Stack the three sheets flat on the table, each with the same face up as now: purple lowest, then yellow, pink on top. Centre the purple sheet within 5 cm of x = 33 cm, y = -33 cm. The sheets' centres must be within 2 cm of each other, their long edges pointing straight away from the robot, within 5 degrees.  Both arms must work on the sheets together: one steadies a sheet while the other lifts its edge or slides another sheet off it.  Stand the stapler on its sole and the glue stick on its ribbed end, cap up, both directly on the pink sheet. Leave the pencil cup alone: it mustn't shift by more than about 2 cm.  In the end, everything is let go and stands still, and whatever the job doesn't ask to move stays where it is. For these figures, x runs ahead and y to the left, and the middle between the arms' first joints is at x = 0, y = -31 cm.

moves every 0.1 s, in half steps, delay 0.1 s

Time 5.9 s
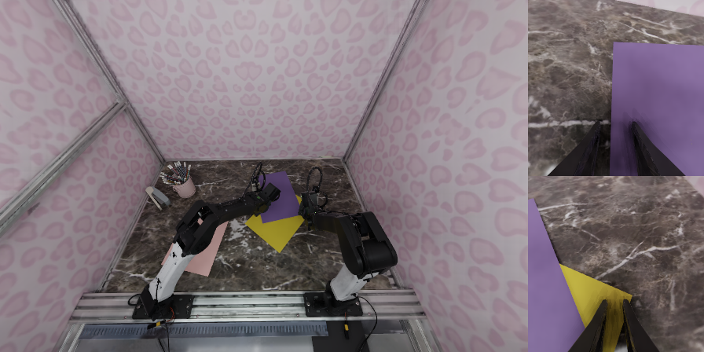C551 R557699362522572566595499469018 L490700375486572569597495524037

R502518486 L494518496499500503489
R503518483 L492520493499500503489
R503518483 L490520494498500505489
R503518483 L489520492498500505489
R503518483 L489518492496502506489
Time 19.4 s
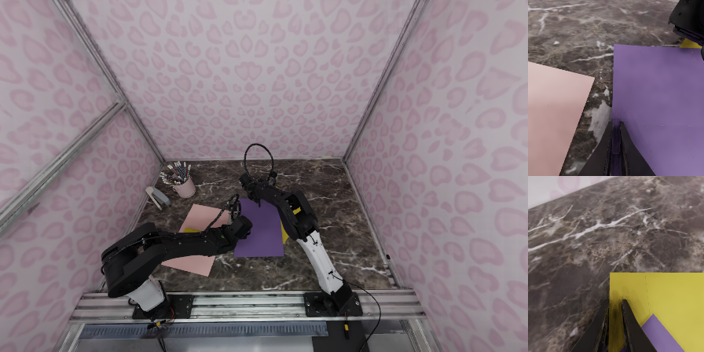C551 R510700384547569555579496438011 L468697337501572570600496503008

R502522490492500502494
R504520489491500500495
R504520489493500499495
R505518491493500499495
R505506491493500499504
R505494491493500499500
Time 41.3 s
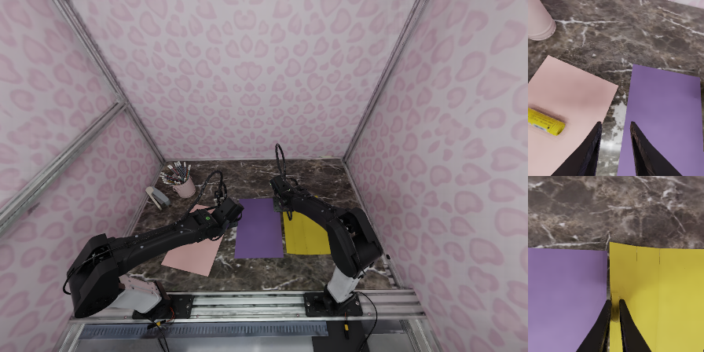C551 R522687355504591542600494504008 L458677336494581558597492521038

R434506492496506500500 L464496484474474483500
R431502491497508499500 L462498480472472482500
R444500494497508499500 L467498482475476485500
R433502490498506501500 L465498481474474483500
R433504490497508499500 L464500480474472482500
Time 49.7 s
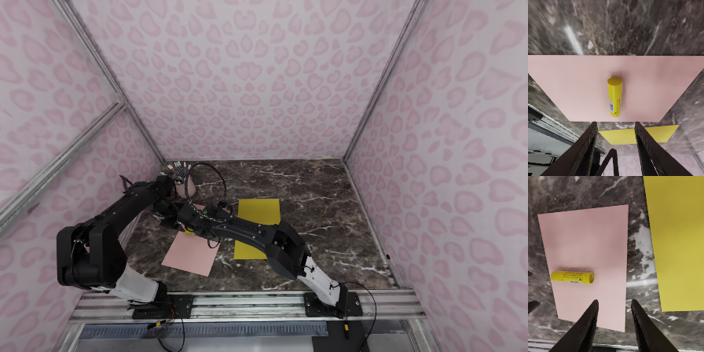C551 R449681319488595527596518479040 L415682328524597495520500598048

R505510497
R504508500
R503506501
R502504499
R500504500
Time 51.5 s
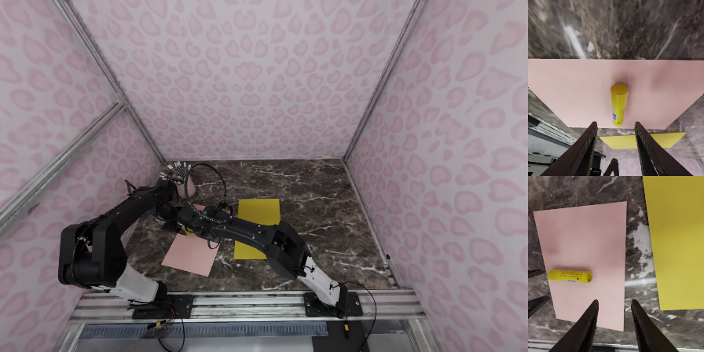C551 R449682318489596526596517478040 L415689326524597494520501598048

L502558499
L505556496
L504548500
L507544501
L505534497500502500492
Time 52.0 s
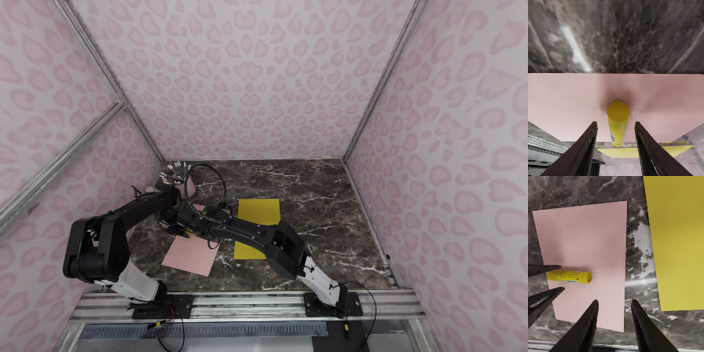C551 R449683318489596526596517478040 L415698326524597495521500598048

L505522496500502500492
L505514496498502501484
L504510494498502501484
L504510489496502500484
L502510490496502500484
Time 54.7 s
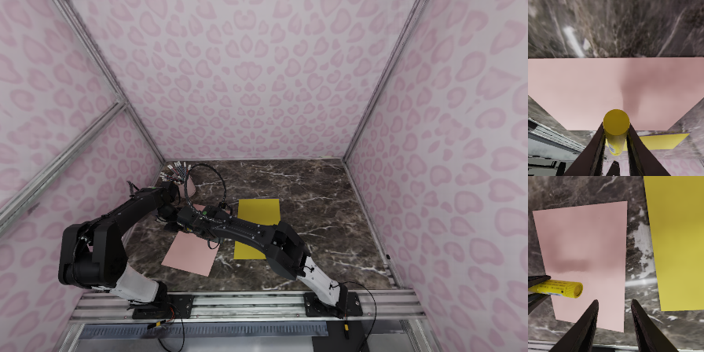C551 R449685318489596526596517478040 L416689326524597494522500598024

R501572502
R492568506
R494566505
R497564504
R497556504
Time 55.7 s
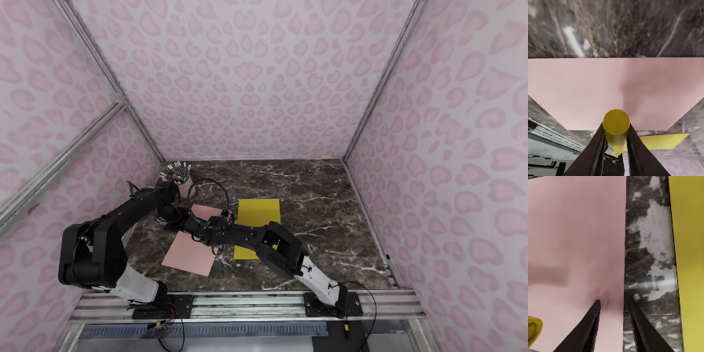C551 R448699319489595528596518478031 L416689326524597494522500598024

R507530497496500497489
R509528496496500497489
R509528496496500497489
R508526494495500498490
R506526495495500498492
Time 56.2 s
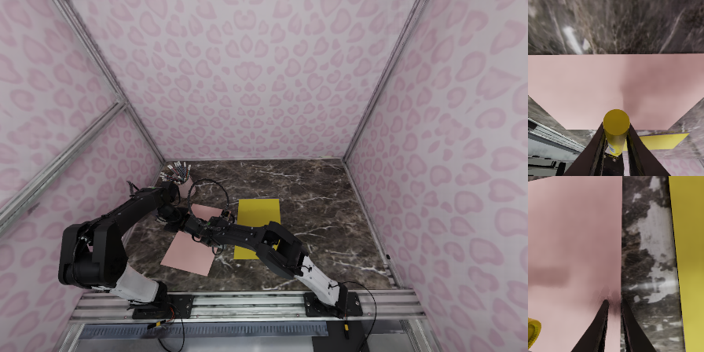C551 R449700319489595529596518478010 L416689326524597495522500598024

R505524496495500498494
R504524494495500498495
R506524493495500498495
R506524493495500498495
R504504494495500498504
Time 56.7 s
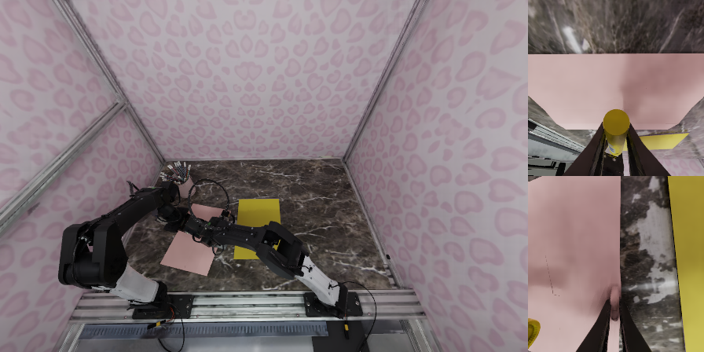C551 R449700319488595529596519478009 L416689326524597495522500598024

R502484495494500496500
R500464496494500496500
R496444495
R496446497
R499450498
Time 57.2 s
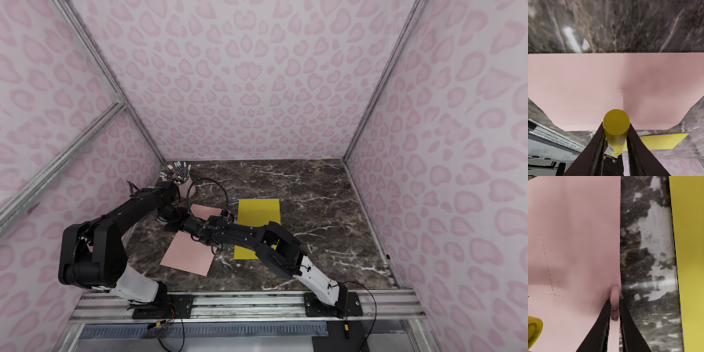C551 R448698319490596527596517478009 L416689326524597495522500598024

R502462499
R500466500
R497464504
R495464504
R495468504
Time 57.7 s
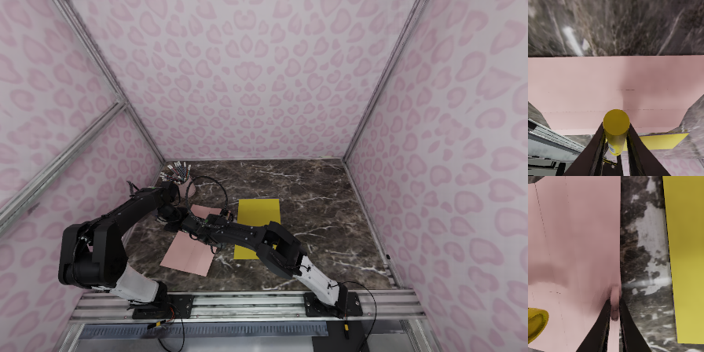C551 R449696318491596526596515478009 L416689326524597495522500598024

R497474504
R499482503
R497482504
R497484504
R496486502
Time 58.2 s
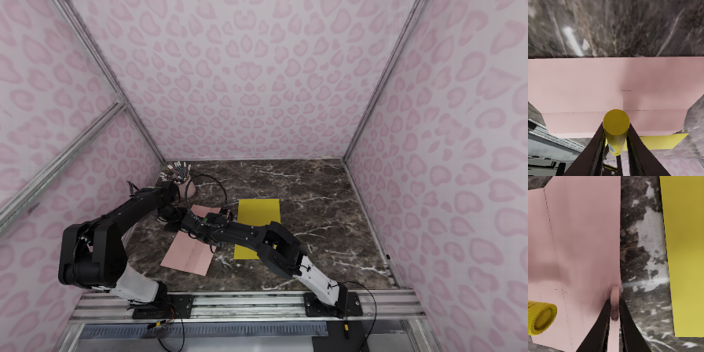C551 R448695318491596526596515478009 L416689326524597495522500598024

R496486502
R496488502
R496488502
R498490501
R499494503
hold
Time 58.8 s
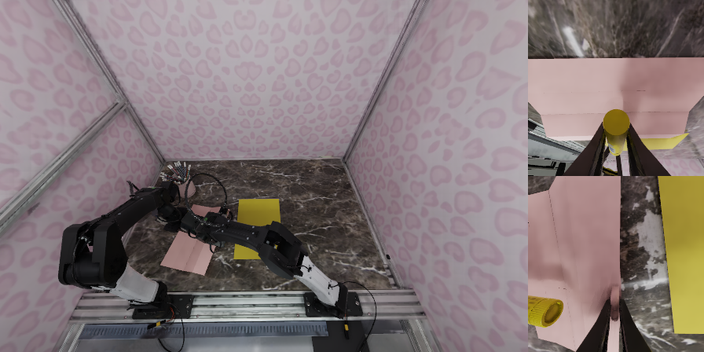C551 R448693318490596526596517478009 L416689326524597495522500598024

hold
hold
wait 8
R523484507500496500490 L511490504510510506490
R544466514 L520482510519518513490
R544464512 L520480510521518512490
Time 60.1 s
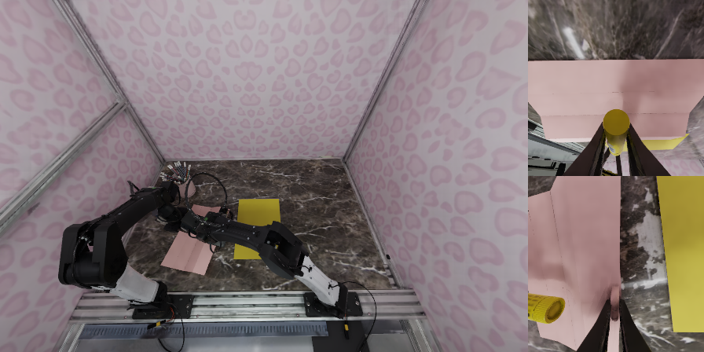C551 R451692318490596526596516478009 L417689327521598495525499597024

R556470520501492502492 L521472512527520516490
R569490518500488500492 L519472511531522518490
R562510508498488496492 L514480507526518517490
R558508515497488499492 L517480507527520516490
R555504518500486504492 L515482513529522519490
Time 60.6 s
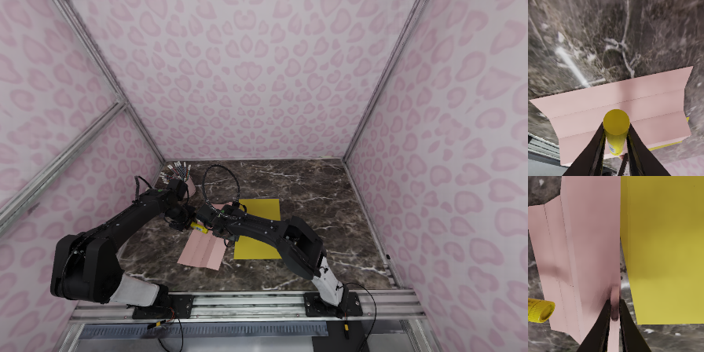C551 R464687323490596526597515480008 L422684329514599509537487592024

R551504513499486503492 L514486511526520517490
R557500517500486504492 L518484514530522517490
R557498522503486505492 L515484517534524519490
R550506512499486503492 L513486514528520518490
R554504516501486502492 L516484519533522518490
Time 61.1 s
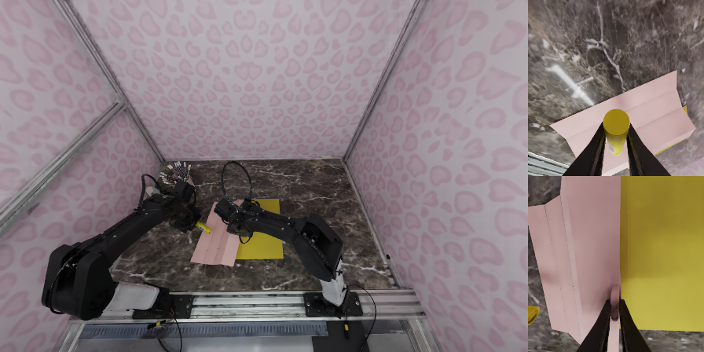C551 R478687326489596525597515483008 L428682330506597521551478583024

R555504518502484504492 L516484524536524520490
R549508510499484503492 L514488520531520518490
R556506515499486503492 L516484524535522519490
R558504519500484504492 L516482528538524520490
R549508510499484503492 L513484523533520518490
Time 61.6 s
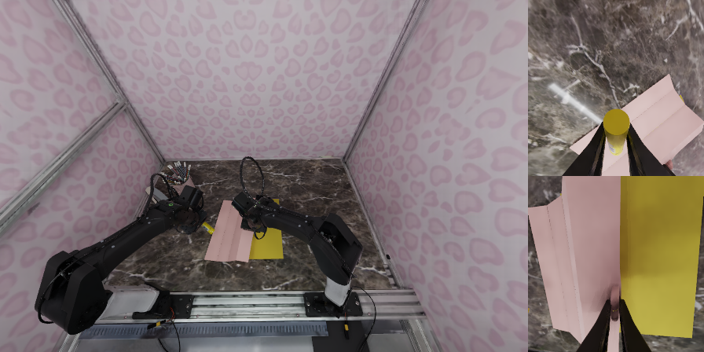C551 R490687329487596525598516488008 L431682331500594535564473572024

R555508514501484502492 L517480527535522519490
R559508516501482502492 L519478531540524519490
R549510510499484503492 L517480525535520517490
R555516514499484503492 L519476526539522517490
R556522515500482504492 L523472534542524518490
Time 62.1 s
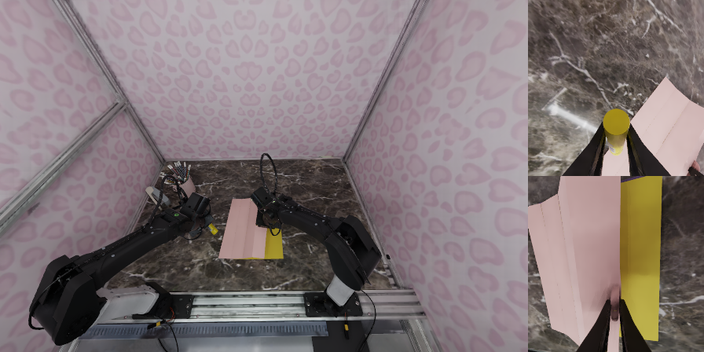C551 R503687333487596524598516491008 L435681333498588547575471559024

R541524507499484503492 L517474527536520516490
R539524508501486502492 L521472530539522517490
R534522510502484504492 L524468533544524519490
R536524510502484504492 L531468532550530521490
R539522512502486504492 L534464535552530522490
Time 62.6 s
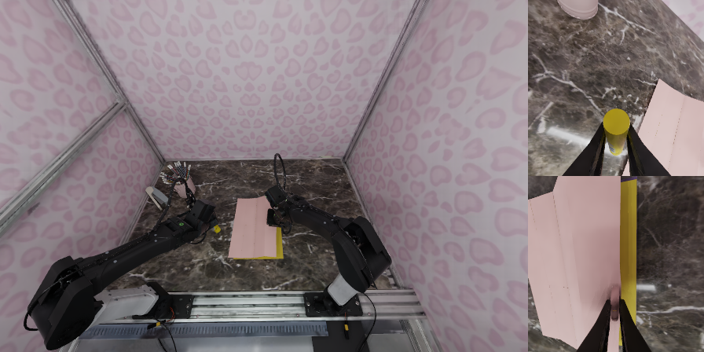C551 R514691335485596522599516495008 L441681335497578563588472539024

R520516508502488504492 L537456540554530521490
R504510503502488504492 L538452542556530520490
R493506499503490505492 L539450541556532520490
R492506497500492504492 L539452539556532520490
R493508494500494504492 L542452537556532520490
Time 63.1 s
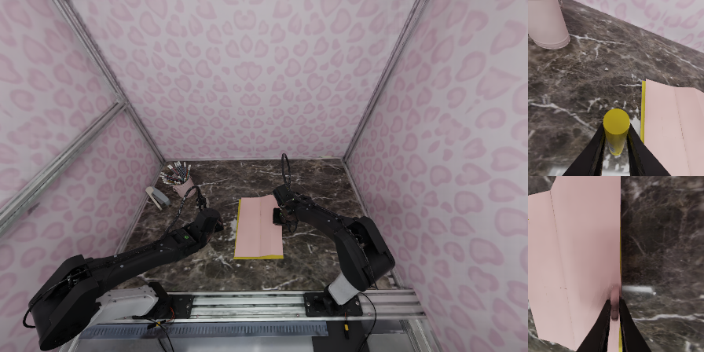C551 R518692337485596523599516498008 L447680339503561579597478513024

R494508496500494504492 L544454537556532520490
R496508495 L542452533552530517490
R497504499 L539448530551526513490
L534444526546522509490
L526448518537516504490
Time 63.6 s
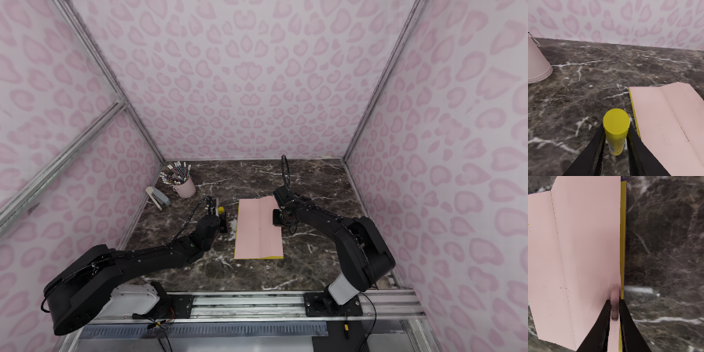C551 R517693336482596522598518501008 L453679343512544589599491491024

L523450516532516502490
L524456513530516503490
L525464510531518505490
L527468509529520506490
L523466507528516502490
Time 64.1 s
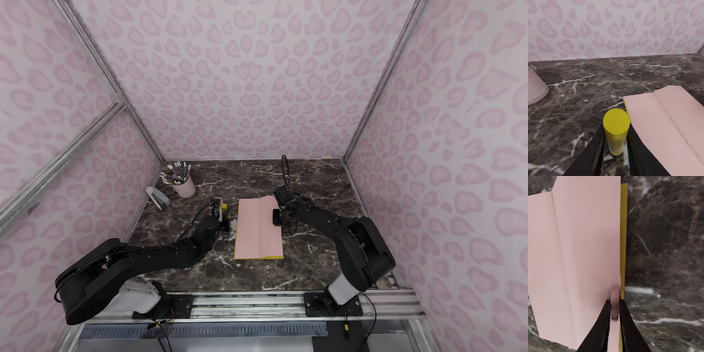C551 R517693337482596523598518501008 L456677345517535592598499482024

L518460505523512498490
L512462503520508495490
L509468500515506495490
L508474498513506494490
L506478499511506495490
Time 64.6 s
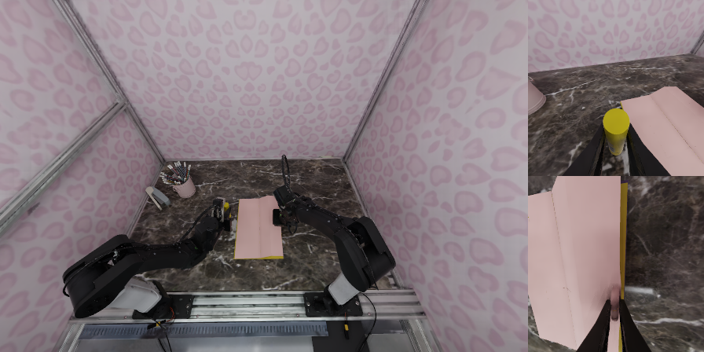C551 R517693337482596523598518501008 L458675346520530593598502479024

L506478499510504493490
L505480502508502494490
L503484501506500495490
L503490501
L502496499
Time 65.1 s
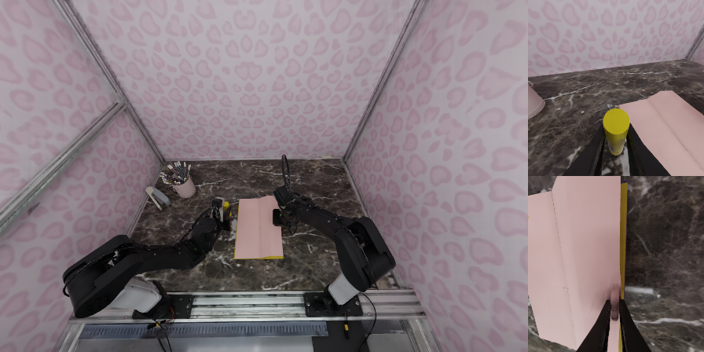C551 R517693337482596523598518501008 L458672346522525594597501478024

hold
hold
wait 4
R499508498
R499514498
R500520500
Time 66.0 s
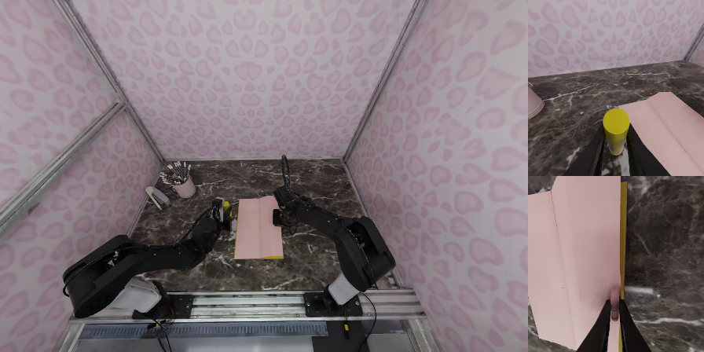C551 R517694336482596522598518501008 L459672346522525594597500477024

R497524504
R494518507500500500514
R494514507500500500510
R494512507500500500508
R496512506
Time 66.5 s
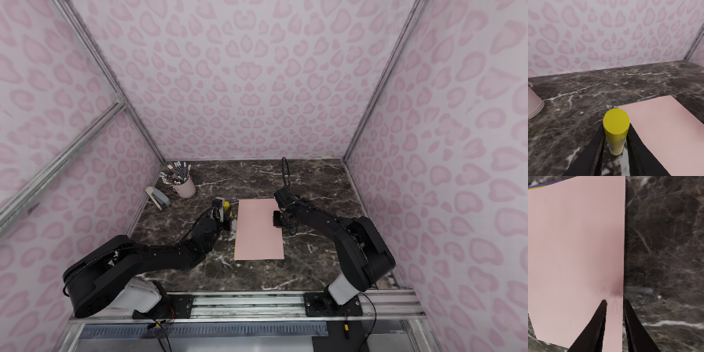C551 R518695336482596523598518501019 L459672346522525594597501477024

R496512506
R495512504
R497512504499500498517
R497508504500500500517
R497502504500500500510
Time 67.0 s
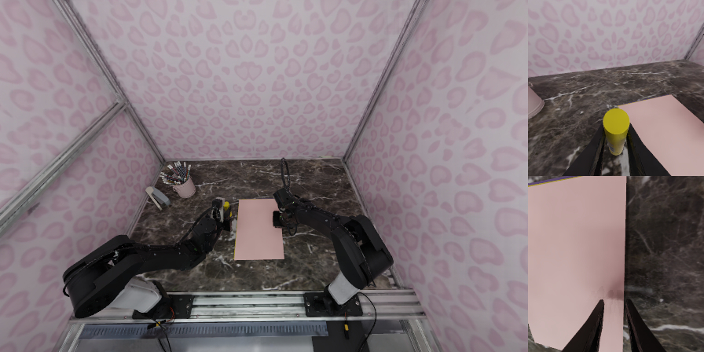C551 R517697336482596522598518501035 L459673346522526594597501477024

hold
hold
hold
R500466500
R500436500499500503500
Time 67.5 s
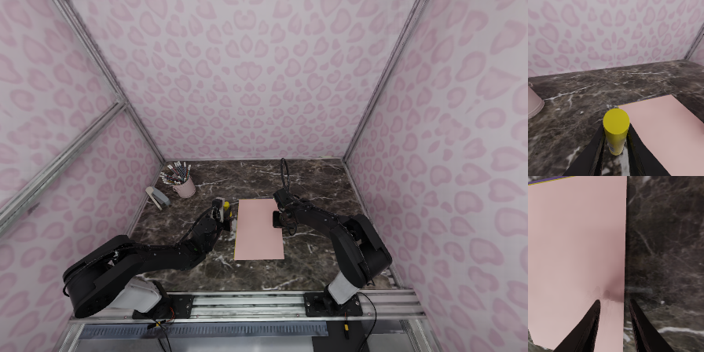C551 R517697336483596522598518501035 L459673346522526594597501477024

R502418499
R507402492497494508509 L526500512
R518396482492488511509 L553500523
R525396473487484510505 L576502535
R519426471488484508500 L553510528
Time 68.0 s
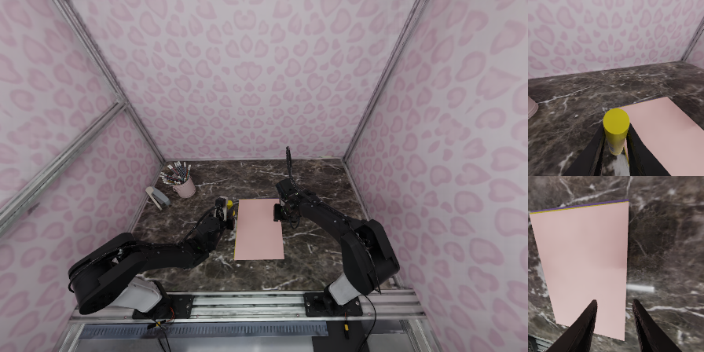C551 R519681338478595520598522501043 L466671349525524594597500475024

R520436462485480511511 L548516526497496504490
R521442457482476513511 L549518528497494504490
R526432461482472518506 L570518535497494504490
R524426462483470521511 L577518536496496502490
R522432454482468522511 L573520536497494504490
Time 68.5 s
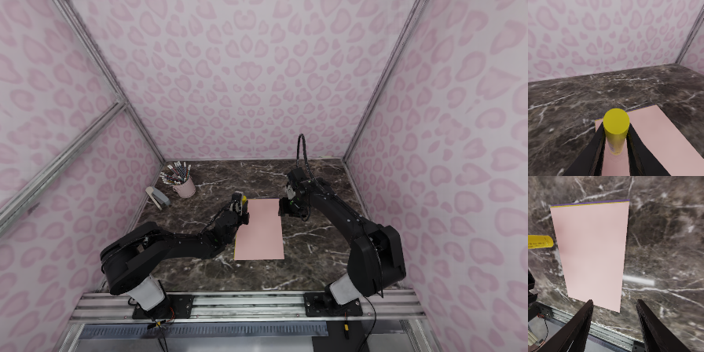C551 R524671336469595509595530508058 L481671354525524594597500474024

R522440448478466524507 L570524535495494504490
R517460448479468521509 L565528533495494504490
R513478452480470518509 L558528530495494504490
R508494456481474516505 L545530525496494506490
R505496464485478514500 L534530521494494507490
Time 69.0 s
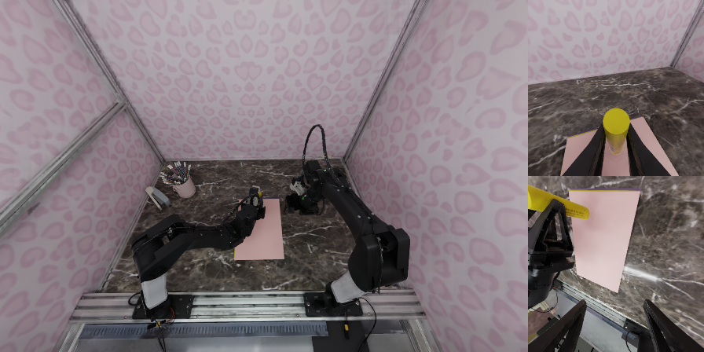C551 R529665331459591496590541517073 L496671360525523594597499474024

R502490472489482514500 L526530518494494507490
R500488478493486512500 L518528514495494504490
R498488481494488510500 L511534510495494504490
R497488484494490510500 L508540507495496504490
R498488486493492508500 L506542508496496506490
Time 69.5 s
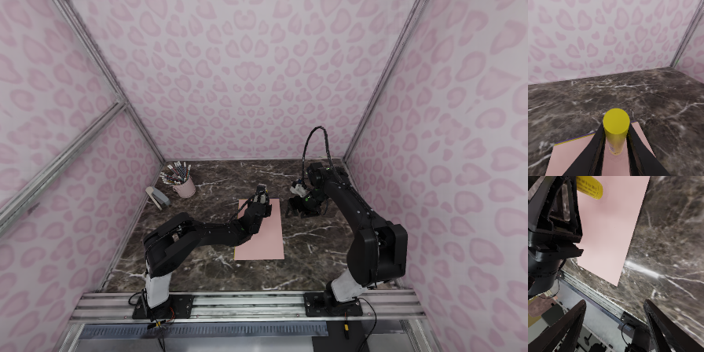C551 R530665329456589489587545522073 L500673362524524594597500475024

R499488485494494507500 L506540508497496504490
R499488485494494507500 L509536509
R499490483494494507500 L509532509
R497490484494494507500 L506524508
R496490487494496507500 L503518505
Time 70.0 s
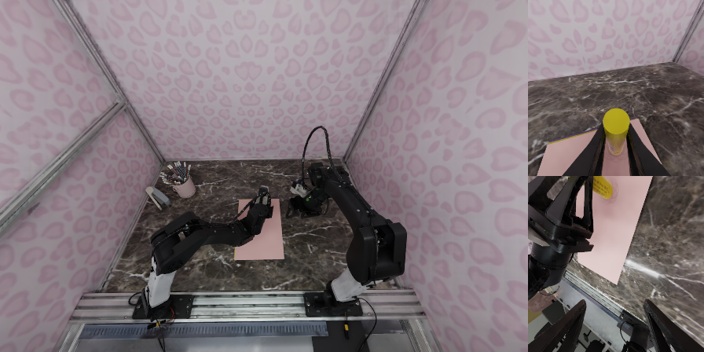C551 R530665329455589488586547523073 L502677363524526594597501475024

R496490487494496507500 L501512506
R497490488494498505500 L501512506
R498492490495498504500 L501512506
R497494493 L501512506
R499496494 L500512504
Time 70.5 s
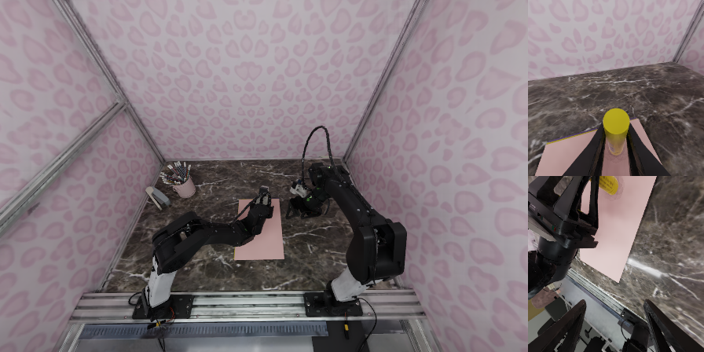C551 R530664328453587485584549523073 L502678363523526594597501476024

L499508503
hold
hold
hold
hold
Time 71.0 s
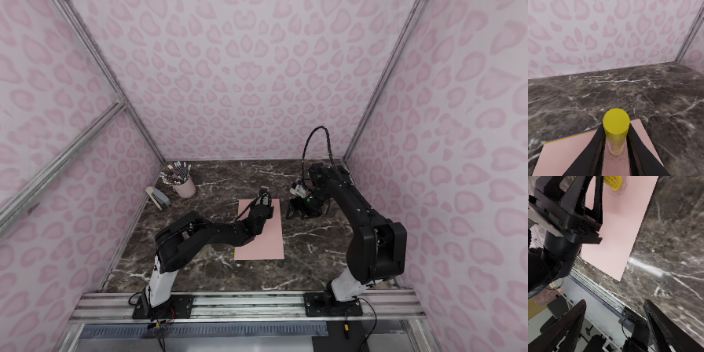C551 R530664327453587484584550523073 L502678364522525594597501477024

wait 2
L500512500
L500522500
L500530500
L499532498
L499530498
L499528498
